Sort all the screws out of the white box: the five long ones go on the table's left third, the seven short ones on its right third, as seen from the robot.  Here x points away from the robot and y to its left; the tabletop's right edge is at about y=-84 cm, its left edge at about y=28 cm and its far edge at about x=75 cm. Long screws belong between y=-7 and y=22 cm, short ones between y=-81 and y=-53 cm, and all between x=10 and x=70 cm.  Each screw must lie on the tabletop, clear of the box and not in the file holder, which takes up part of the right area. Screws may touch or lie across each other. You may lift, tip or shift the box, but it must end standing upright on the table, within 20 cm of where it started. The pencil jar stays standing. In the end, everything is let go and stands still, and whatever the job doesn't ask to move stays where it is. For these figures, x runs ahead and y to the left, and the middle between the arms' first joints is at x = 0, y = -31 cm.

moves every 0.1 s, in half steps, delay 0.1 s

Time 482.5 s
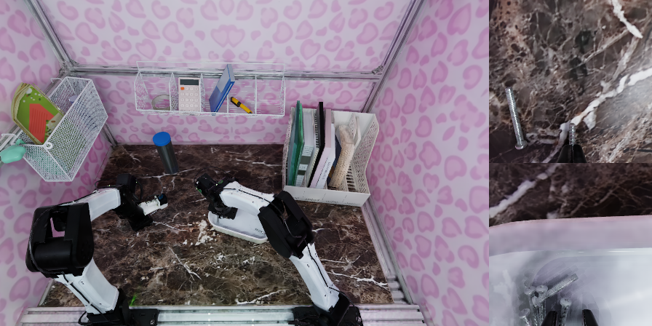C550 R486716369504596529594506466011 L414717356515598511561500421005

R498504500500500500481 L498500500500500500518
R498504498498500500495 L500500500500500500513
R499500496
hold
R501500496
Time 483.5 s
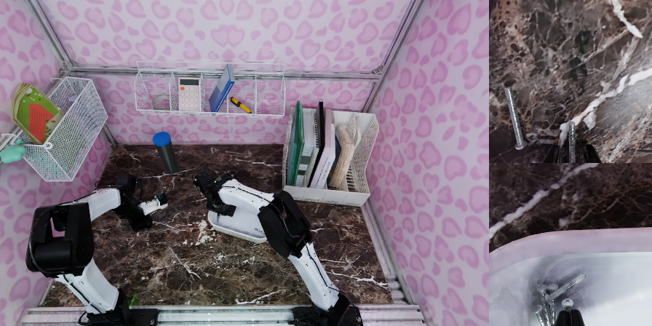C550 R484711371504595530594507466002 L414717356515598511561500421019

R537372478491484497498 L546430497502514500500
R556376473489476496498 L569416499504518497500
R569376473492468499498 L577412502506520497500
R581388473492466499498 L578428494504518497500
R567414475494472499498 L555454489500510498500
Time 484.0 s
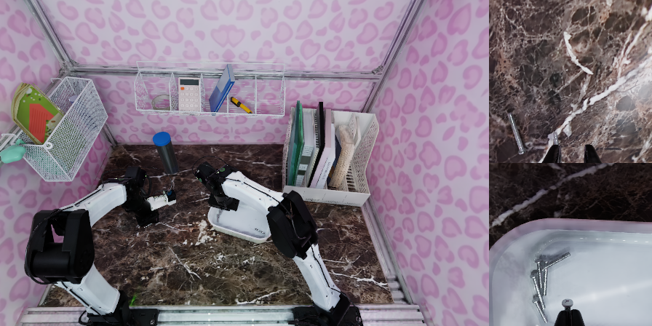C550 R491700368503597524597503477002 L426707357516598511550501413019

R566432471492470499498 L557456489500510498500
R570440467492466499498 L562450494502510498500
R581436461492462501498 L577442498506514497500
R563430474499470506498 L559450501506510497500
R563430478501468508498 L556454497504508497500
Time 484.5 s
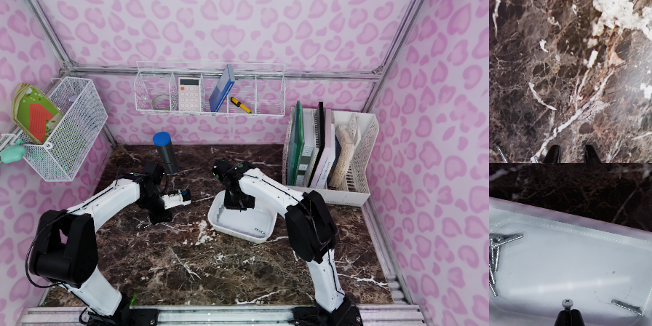C550 R504697363503599517600498493002 L440702355518598508539500408019

R569438473501464508498 L562454496503510495500
R582444465499460508498 L577450498503514495500
R563444476501468508498 L562460498504510497500
R561446478506466509498 L560468497502510498500
R565456476506462511498 L564476494498510498500
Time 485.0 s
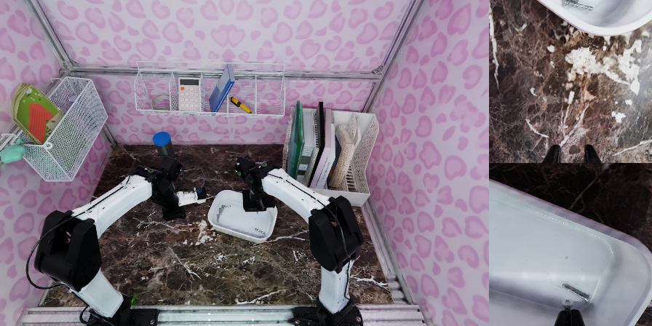C550 R517694360498599514600500509002 L452695355521597509530502405019

R582464465504460510498 L576474496498514498500
R565460476506468509498 L562476498500510498500
R560464482512466510498 L560478497500510498500
R564474480512464512498 L564480496498510498500
R575482474510460513498 L579480498499514496500
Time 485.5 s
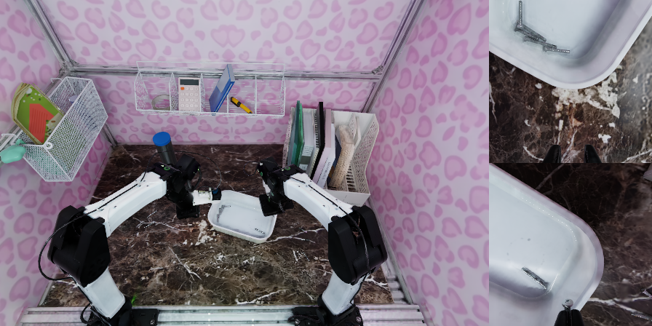C550 R533696355494599511596503527002 L467691354522597505519501402019

R560474484512468510498 L566484498499512496500
R553480490514466510498 L566486494499510496500
R555490489516464510498 L570488495497512496500
R566502484516462512498 L585488497497514496500
R555492489516470510498 L570490495497512496500
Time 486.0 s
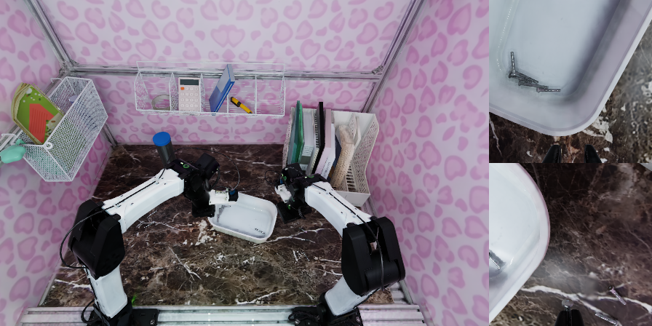C550 R546701353490599511592505539002 L480690354523597503509501400019

R548492496518468509498 L567494491497512496500
R547496503520466509498 L569498491497512496500
R559506499520466509498 L584500493499516496500
R548498498517472507498 L569500491497512496500
R543500503519472507498 L567504489497514496500
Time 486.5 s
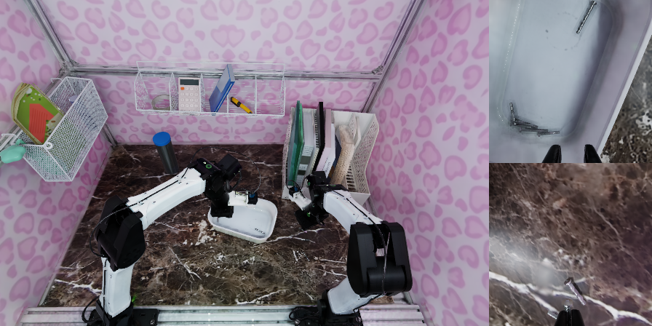C550 R560707352486598513587506549002 L495691353524597501498501400019

R548504509520470509498 L570506493497514496500
R554514506517470507498 L578508494497516496500
R547512503515474506498 L567510489497514496500
R516500501513478506498 L556510485497514496500
R498486500511482506498 L545508489497512496500
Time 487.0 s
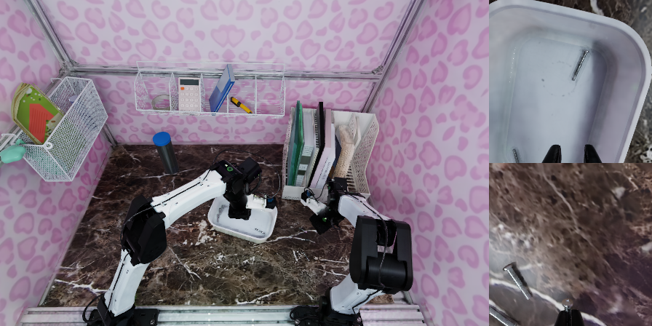C550 R571713353483597517581504559002 L507694352525597498491501400019

R490478500509488507498 L543506493497512496500
R489480496507492507498 L541508491497512496500
R491480493505494505498 L533506489498512498500
R491480493505494505498 L529504489498510498500
R493480493505496505498 L525502490497508496500
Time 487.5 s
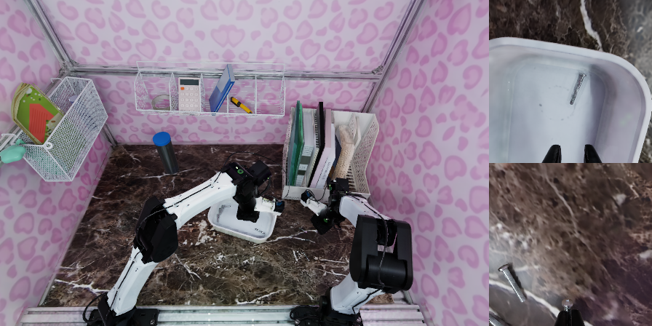C550 R569712354481596519578503563002 L514697352525597497485500401019

R493482495505496503498 L523502492497508496500
R497486494 L523504492498508498500
R499494496 L525504494499508496500
R501500496 L521502491500508498500
L513500490498506498500
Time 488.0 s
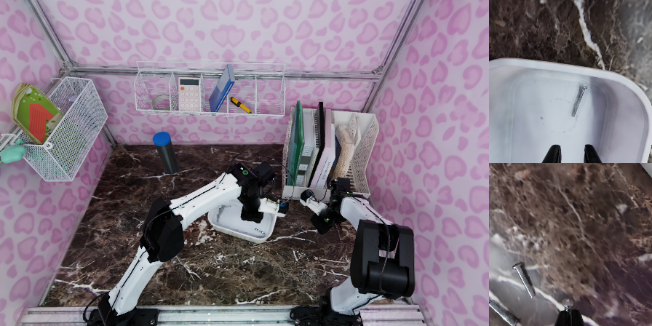C550 R569710354479596521577503564002 L517698351525597496483500401019

L511498494
L509496494
L507498495
L507498495
L507498495
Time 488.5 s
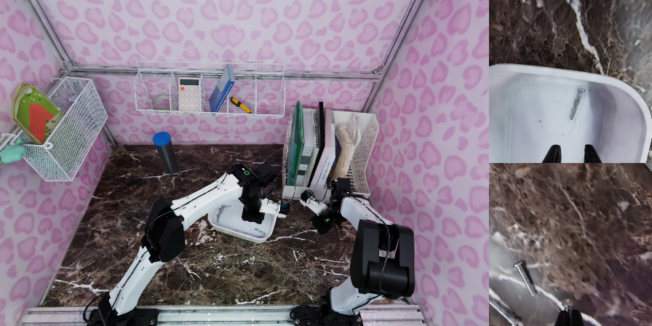C550 R569710353479596520577503564002 L517698351525597495482500402019

L506498497
L504500497
hold
hold
hold
